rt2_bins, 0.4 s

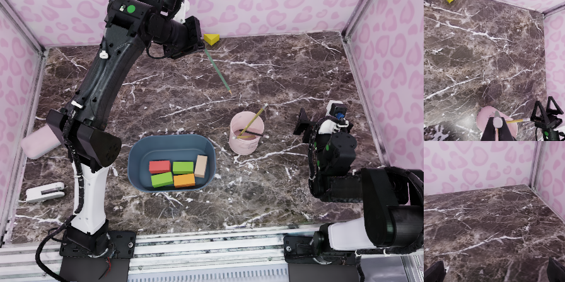R 369 -310 110, 98 -4 -21, -5 -100 -5, 94. L 470 35 268, 37 -53 -76, -3 -82 56, 5. Camera -47 -10 851, 40 1 -92, 3 -100 0

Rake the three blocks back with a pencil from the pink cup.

0 128 128 128 128 128 128 1 155 160 114 110 127 152 255
